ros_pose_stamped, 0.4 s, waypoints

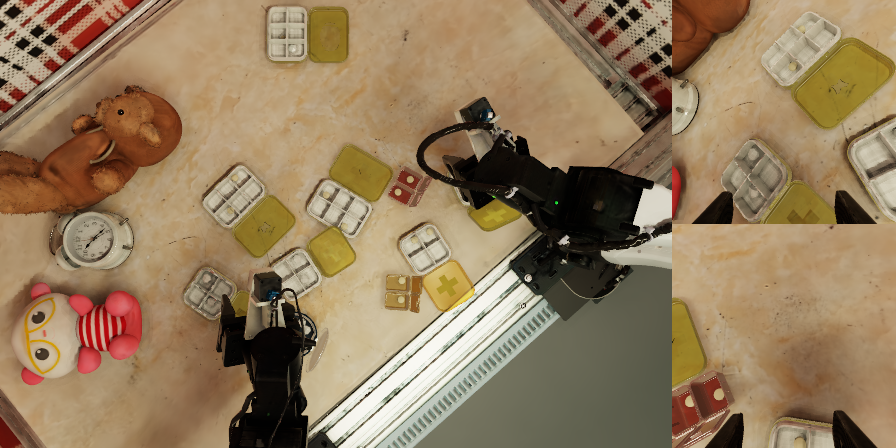R 226 -245 91, 64 -5 -76, -13 -99 -4, 53. L 269 150 95, 74 -14 -66, -50 -77 -40, 56. Camera 218 17 862, 7 -5 -100, -65 -76 0
right_pose: {position: {x: 0.2258, y: -0.2453, z: 0.0911}, orientation: {x: 0.937, y: -0.066, z: 0.344, w: 0.004}}
right_gripper: {position: 0.0530}
left_pose: {position: {x: 0.2688, y: 0.1496, z: 0.0950}, orientation: {x: -0.847, y: 0.334, z: -0.406, w: 0.078}}
left_gripper: {position: 0.0564}

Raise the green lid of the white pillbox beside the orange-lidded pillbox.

right_pose: {position: {x: 0.1795, y: -0.2325, z: 0.0981}, orientation: {x: 0.962, y: -0.100, z: 0.253, w: 0.011}}
right_gripper: {position: 0.0428}
left_pose: {position: {x: 0.2393, y: 0.1015, z: 0.0885}, orientation: {x: -0.833, y: 0.468, z: -0.285, w: 0.083}}
left_gripper: {position: 0.0461}
